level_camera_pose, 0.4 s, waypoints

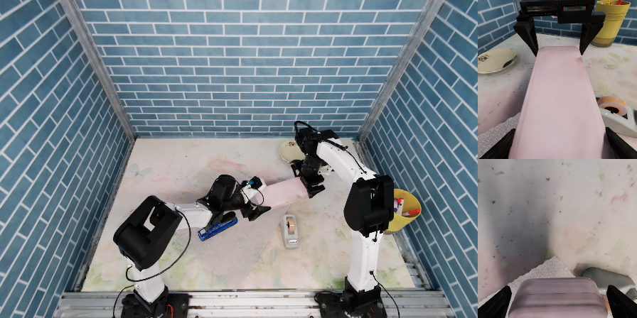R 252 776 515, 1 100 -2, 34 -3 -94, 93. L 89 770 454, 87 36 32, 35 -1 -94, 85. Camera 887, 0 77 64, 100 0 0
R563694379501600498534497406093 L522693364587536532535499406085

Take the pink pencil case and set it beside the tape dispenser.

R552695374500600499534499406093 L522693364587536532535499406074
